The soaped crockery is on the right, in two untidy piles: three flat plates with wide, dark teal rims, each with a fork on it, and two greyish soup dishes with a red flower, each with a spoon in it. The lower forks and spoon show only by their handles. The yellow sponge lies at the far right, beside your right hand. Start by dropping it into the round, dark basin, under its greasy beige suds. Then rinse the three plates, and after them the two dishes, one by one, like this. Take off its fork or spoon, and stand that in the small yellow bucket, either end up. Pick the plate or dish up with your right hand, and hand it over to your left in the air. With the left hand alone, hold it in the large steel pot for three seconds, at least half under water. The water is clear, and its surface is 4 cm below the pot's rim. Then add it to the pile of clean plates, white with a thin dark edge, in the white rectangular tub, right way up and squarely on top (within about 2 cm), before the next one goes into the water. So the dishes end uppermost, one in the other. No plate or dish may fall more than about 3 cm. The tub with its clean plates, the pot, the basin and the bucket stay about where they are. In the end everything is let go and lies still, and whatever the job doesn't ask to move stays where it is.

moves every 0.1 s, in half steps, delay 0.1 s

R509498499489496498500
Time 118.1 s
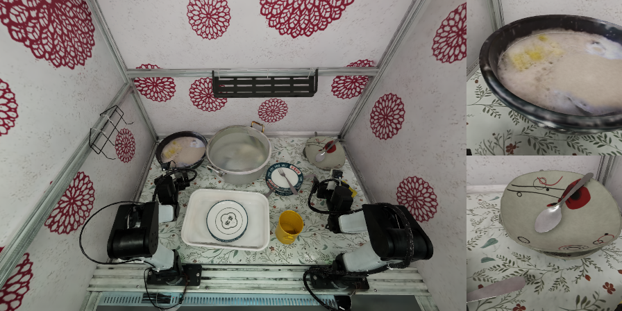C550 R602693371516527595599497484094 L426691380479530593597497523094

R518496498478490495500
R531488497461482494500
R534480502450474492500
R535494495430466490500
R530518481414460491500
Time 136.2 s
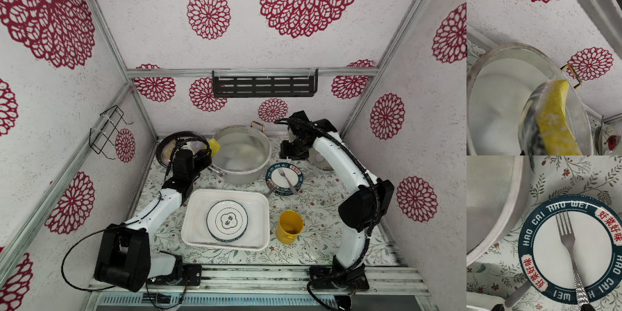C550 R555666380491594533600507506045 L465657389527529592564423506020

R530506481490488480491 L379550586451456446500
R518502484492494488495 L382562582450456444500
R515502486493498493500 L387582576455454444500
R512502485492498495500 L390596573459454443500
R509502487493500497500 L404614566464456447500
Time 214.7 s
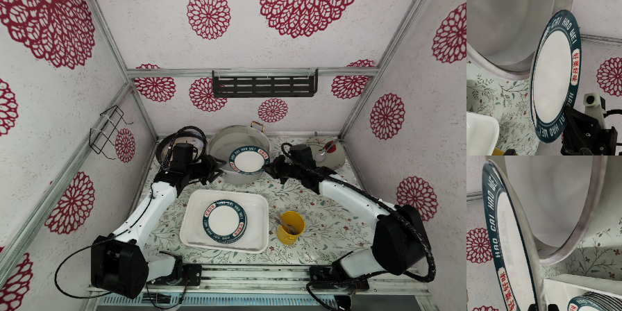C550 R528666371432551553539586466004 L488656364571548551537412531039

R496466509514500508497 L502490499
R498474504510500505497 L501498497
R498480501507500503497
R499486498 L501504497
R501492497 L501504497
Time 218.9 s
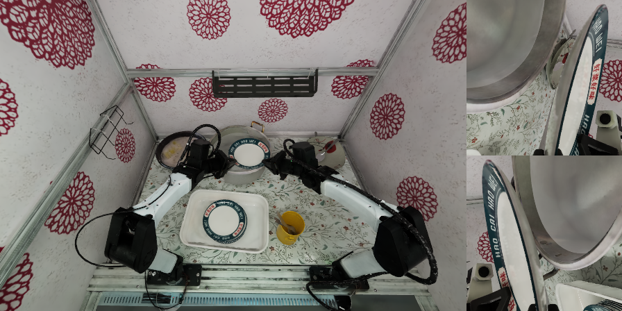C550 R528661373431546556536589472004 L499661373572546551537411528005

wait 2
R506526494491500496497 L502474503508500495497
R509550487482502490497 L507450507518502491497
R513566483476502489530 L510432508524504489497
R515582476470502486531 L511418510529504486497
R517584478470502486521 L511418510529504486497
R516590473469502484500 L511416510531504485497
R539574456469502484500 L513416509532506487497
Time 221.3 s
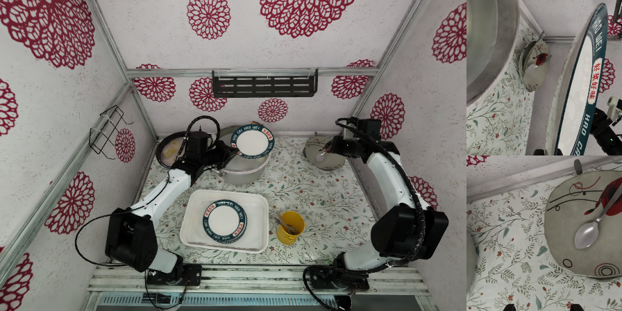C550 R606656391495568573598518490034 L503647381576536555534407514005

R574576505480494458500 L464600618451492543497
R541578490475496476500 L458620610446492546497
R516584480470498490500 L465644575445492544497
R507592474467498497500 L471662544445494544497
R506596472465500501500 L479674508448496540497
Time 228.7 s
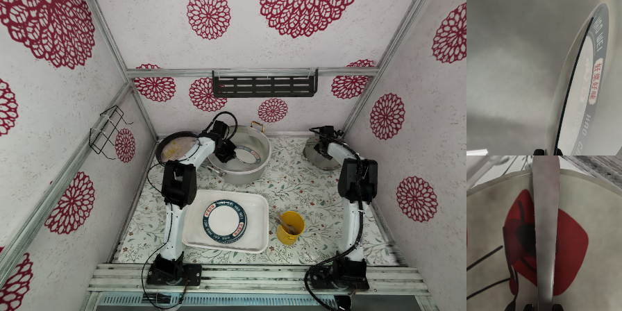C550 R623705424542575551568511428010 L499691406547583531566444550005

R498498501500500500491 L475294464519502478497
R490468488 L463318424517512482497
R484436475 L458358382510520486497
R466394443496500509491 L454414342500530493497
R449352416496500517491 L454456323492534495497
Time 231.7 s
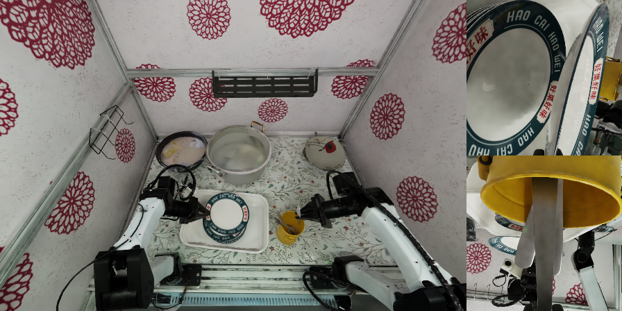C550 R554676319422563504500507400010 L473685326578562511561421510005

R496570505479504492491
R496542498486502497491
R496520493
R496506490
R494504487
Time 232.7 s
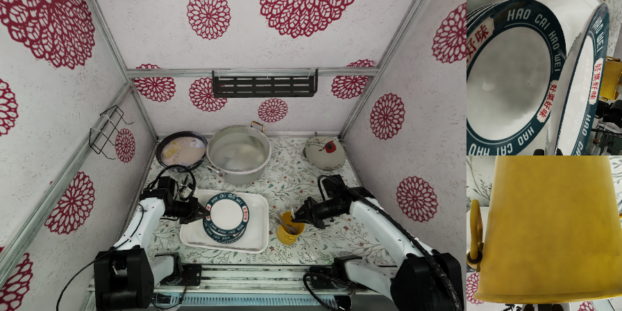C550 R553685320425566499498497400010 L473685326578562511561421510004

R498496497
R498496497
R497496499
hold
hold
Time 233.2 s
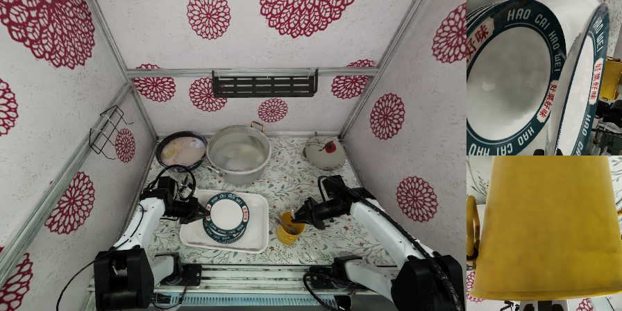C550 R553685320425566500498497400010 L473685326578562511561421510004

hold
hold
R500500500500500500518 L500520500
R500500500500500500518 L503540501
R500500500500500500515 L503558501
L504566507
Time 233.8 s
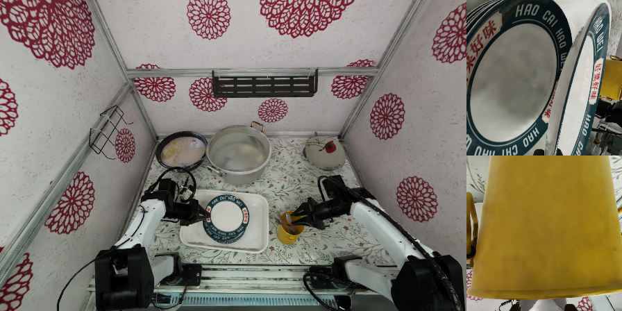C550 R553685320424565499498497400027 L473690324578562509561421512004

R516478499 L503552512
R531456500 L502536515507498503497
R550420515510490489500 L496522517506498506497
R566400529517480482500 L493520512502498511497
R563422550527462461500 L490524504497498514497
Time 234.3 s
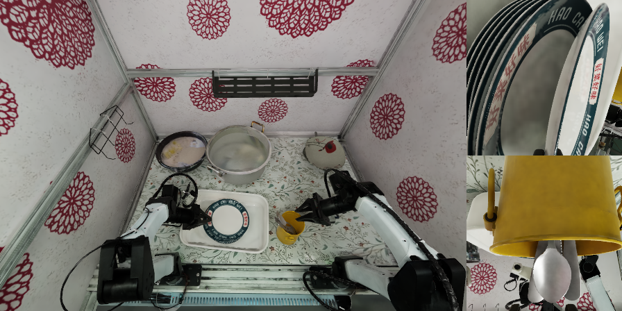C550 R558673324425566503499503400027 L473697325578561511560421511004

R558456561536448444500 L487528499495498515497
R553494573538436429500 L486526497495498515514
R555514586539432420500 L485522498495498515508
R562532601536430415500 L482522495494498528507
R567542609533430410500 L480522494490500540500
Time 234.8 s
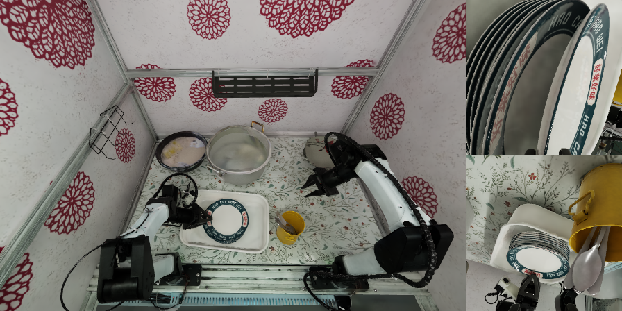C550 R565666343452588501538522410027 L473697325578562511561421511013

R571552619530432405500 L472522494487498558500
R574556624528432402500 L467516497487498572500
R579558628525432401500 L457510499488496571506
R581558638525432398500 L444508498491492567506
R581556645525432398500 L425470498496490538515
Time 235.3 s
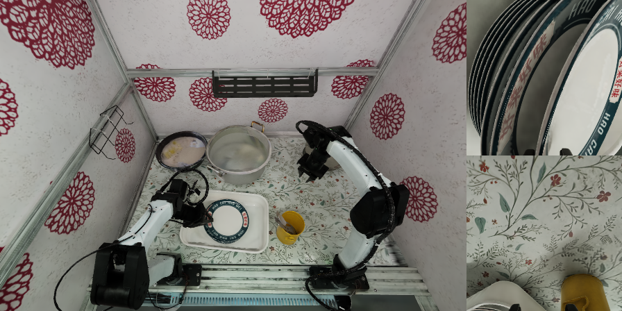C550 R572677364500600504578502438027 L473697324560580504580440511019

R579552651527432397500 L413428498502490511512
R577546658527432397500 L419404499506494491516
R575538663529432396500 L441402485507504481510
R570534666531432395500 L472448468497514488505
R567532668532434397500 L490484461491516496500
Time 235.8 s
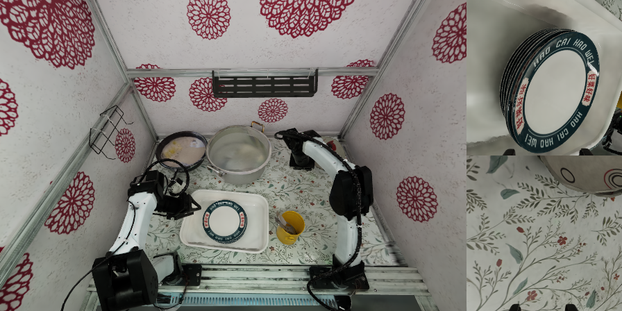C550 R581691389546585526588460474027 L460679328565574517573433513040

R558526648528442406500 L497508466487514506500
R549518633527452416500 L494512475489508509500
R538494597523470440500 L491514482490506514500
R526478567522486460500 L489516486490504514500
R521472541517498475500 L487516487491504513500
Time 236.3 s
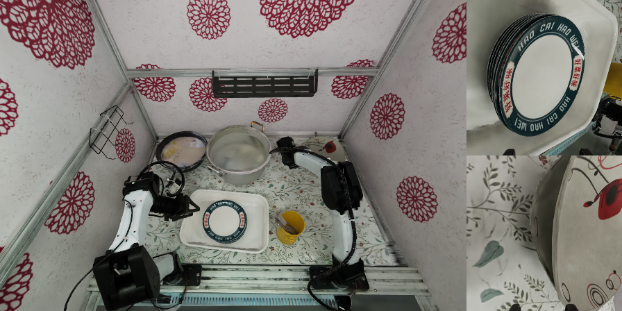C550 R586699407561560551571430497027 L461678325568572512571430512040

R522480524513504483500 L486514492494502513500
R521488515509506485500 L487510494496502512500
R521492510509506487500 L491508496498500508500
R519496507505506490500 L494504499
R517500504503506493500
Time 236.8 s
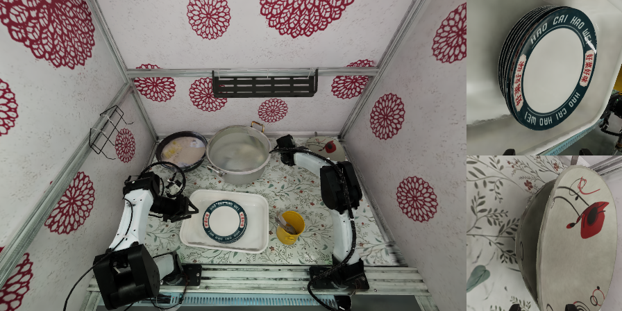C550 R587696410564554554567426494027 L459680324565576510575435512040

R512504500
R506502498
hold
R498496501
hold
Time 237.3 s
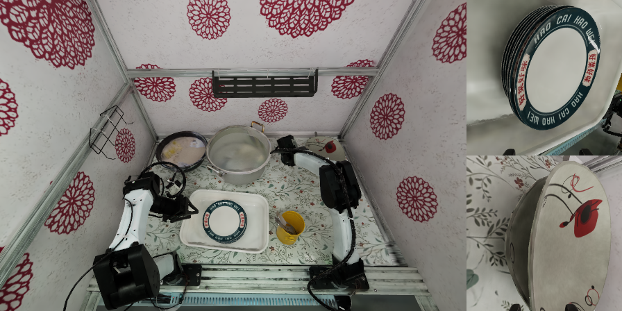C550 R589697410567552553565425492027 L459680324564576509575435513040

hold
hold
hold
hold
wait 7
R504504526502508506500
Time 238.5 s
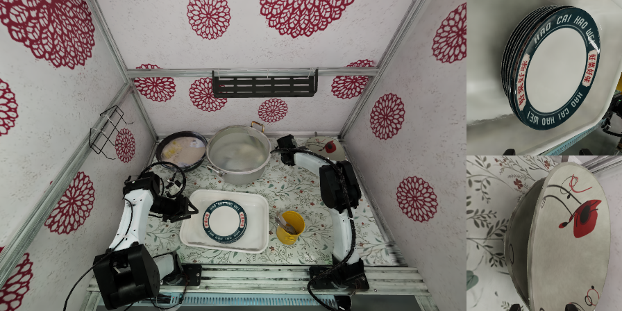C550 R589697410567552553565425492027 L459680324564576510575435513040

R509506551505518511500
R516514570507526515500
R523530562501528513500
R519540523493520507500
R513538494488512503500
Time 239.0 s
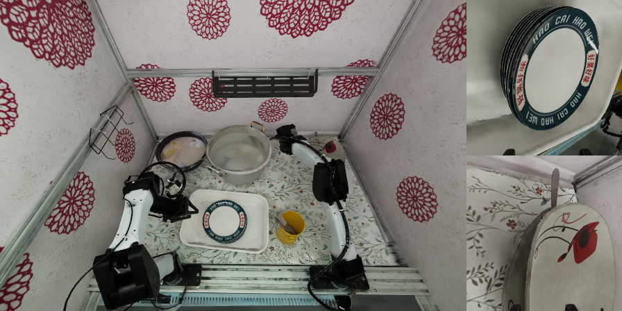C550 R591694426569553549569432475027 L459680324565576510575435513040

R507532477486504500500
R500520486491502501500
R500516493
R498516494
R498512497
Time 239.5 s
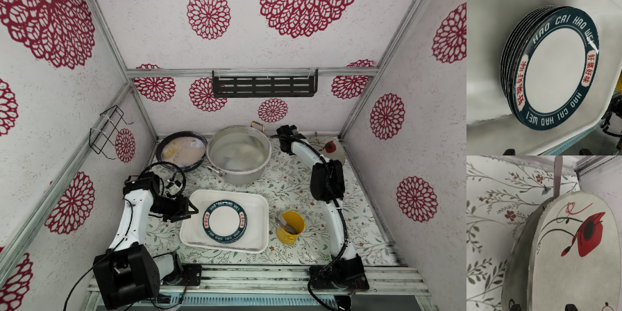C550 R592697423570555545569431477027 L459680324565576510575435513040

R499512498
R499510498
R500510500
R500506500
hold
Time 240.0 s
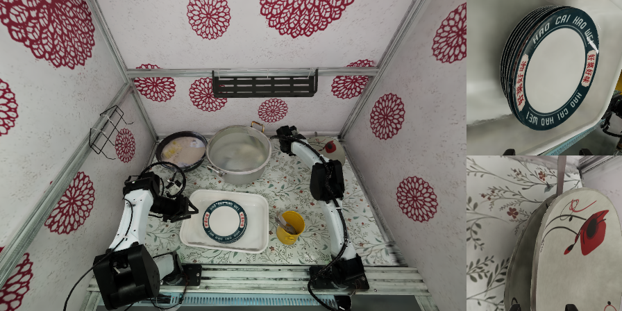C550 R591698423570556545569431478027 L459680324565576510575435513040

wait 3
R502502503
R507506507
R512510511502498499500
R520512516
R523510518
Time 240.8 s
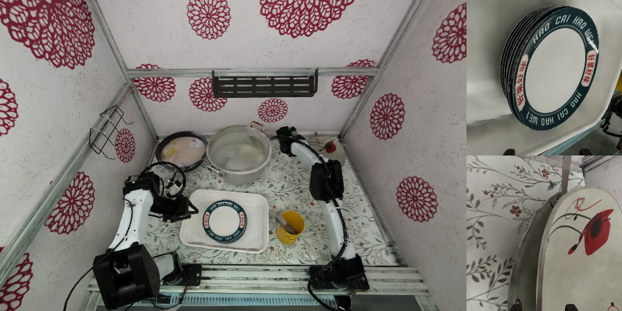C550 R592700423570556545569431478027 L459680324565576510575435513040

R525514517
R525520517
R524522515499498498500
R523522514
R523520514501500497500
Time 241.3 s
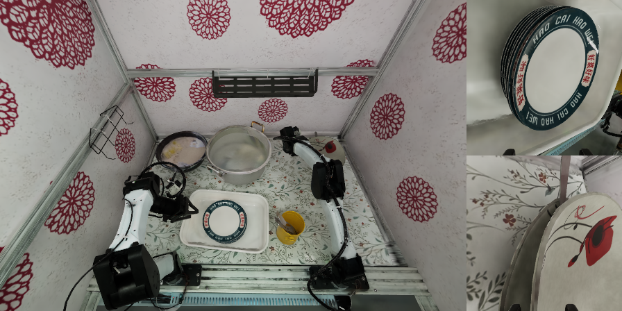C550 R597702426570556545569431478027 L459680324565576510575435513040

R522518512
R519516512
R514510508
R509504506
R505504504
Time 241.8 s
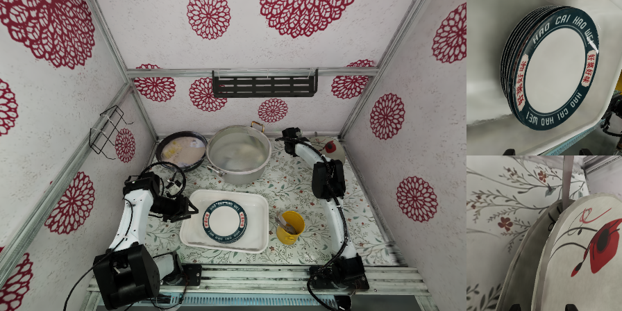C550 R599705427571555545568431478027 L459680324565576510575435513040

R504504502
R504504502
R506504501
R506502501
R504500502
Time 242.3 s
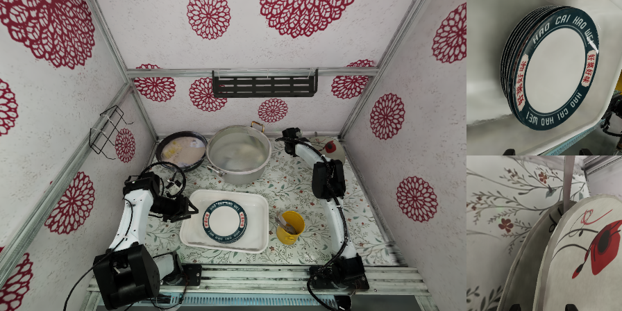C550 R599705427571555545568430478027 L459680324565576510575435513040

hold
hold
hold
hold
R500498500500500500473
R500498500500500500473
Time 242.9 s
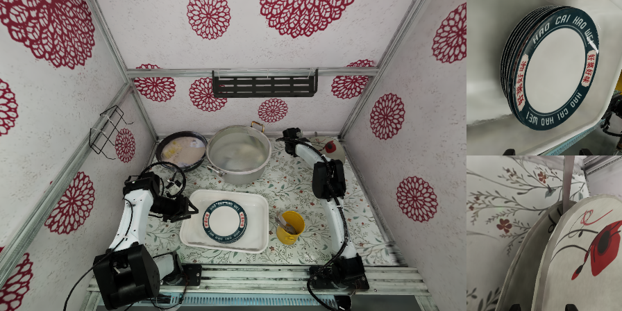C550 R600705427570555545568430478010 L459680324565576510575435513040

R500498500499500498491
R502496499
R502496499
R502496499
R503460493498502494496
R501424487497502492496
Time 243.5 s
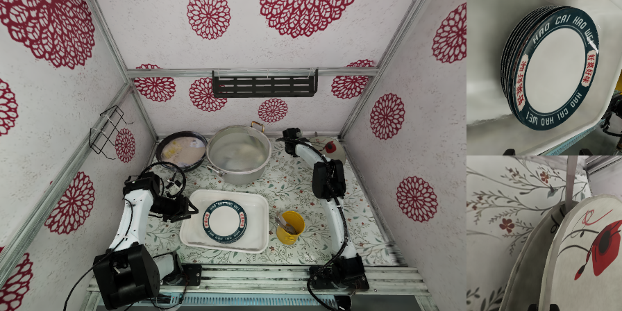C550 R600706427570555545569430479005 L459680324565576510575435513040

R503398482498502489496
R504372483500502486496
R506358487508502483496
R509344492513504480496
R511360495516504480496
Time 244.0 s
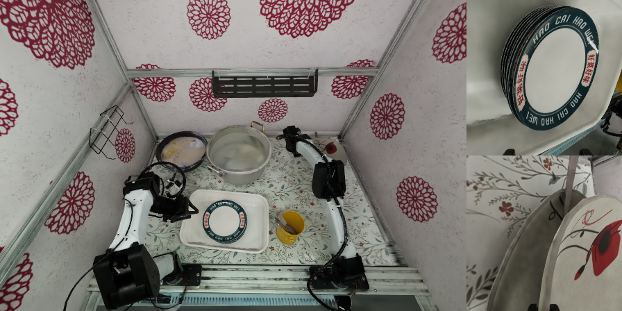C550 R599703424569561540570430486005 L459680324565576510575435513040

R512366497519504481496
R512374500520504483496
R512378500520504483496
R512378500521504482496
R511376502521504482496
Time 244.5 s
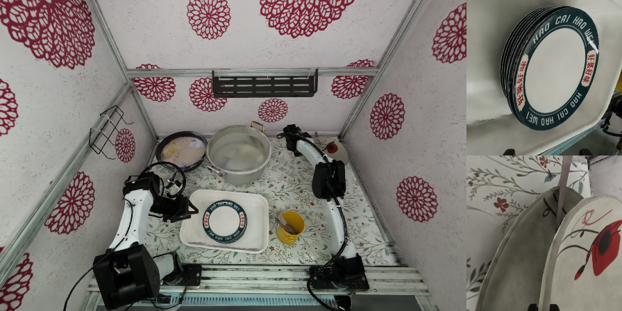C550 R599702423569561539569429488005 L459680324565576510575435513040

R512378504523504483496
R511382502523506483496
R513396501521506484496
R513424499516508485496
R514460496509506487496
